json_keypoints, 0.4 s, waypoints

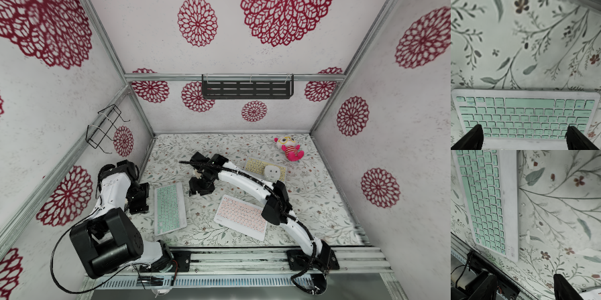R 252 193 109, -16 47 -87, 25 -83 -50, 50. L 213 421 98, -2 2 -100, 96 27 -1, 77. Camera -57 60 798, 64 -1 -77, -1 -100 0
{"right": {"points": [270.3, 135.8, 213.0, 242.8, 221.8, 126.5, 260.5, 163.3, 91.4]}, "left": {"points": [215.7, 418.3, 218.2, 259.9, 433.6, 97.5, 166.6, 407.8, 98.9]}}

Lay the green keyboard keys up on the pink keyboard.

{"right": {"points": [276.4, 133.0, 173.4, 251.1, 218.9, 86.2, 267.9, 160.5, 51.8]}, "left": {"points": [210.4, 421.8, 175.9, 263.0, 440.9, 57.6, 162.2, 412.8, 54.5]}}
